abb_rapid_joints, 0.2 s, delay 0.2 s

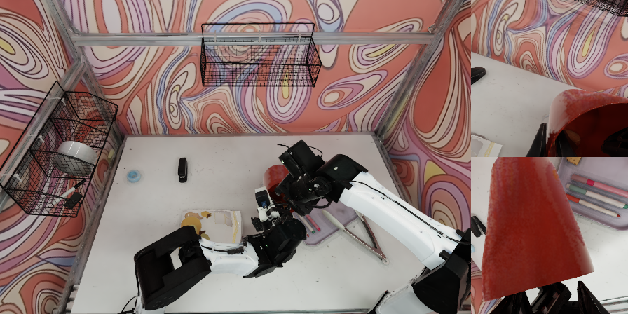R joints 40 92 89 -65 3 80, 288 -73 221, 33 22 -92, -59 -71 -38, 56. L joints -66 108 57 33 -73 -33, 317 -17 193, 99 13 -9, 15 -95 28, 10. Camera -109 71 890, 64 0 -77, -1 -100 -1
T_ROB_R: MoveAbsJ [40.2,91.5,89.3,-64.7,3.1,80.2], vmax, fine, tool0;
T_ROB_R: g_MoveTo 56.2;
T_ROB_L: MoveAbsJ [-66.0,107.5,57.3,33.4,-72.8,-32.8], vmax, fine, tool0;
T_ROB_L: g_MoveTo 10.5;

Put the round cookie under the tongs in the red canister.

T_ROB_R: MoveAbsJ [37.4,86.1,94.1,-74.9,2.0,77.5], vmax, fine, tool0;
T_ROB_R: g_MoveTo 55.8;
T_ROB_L: g_MoveTo 0.3;
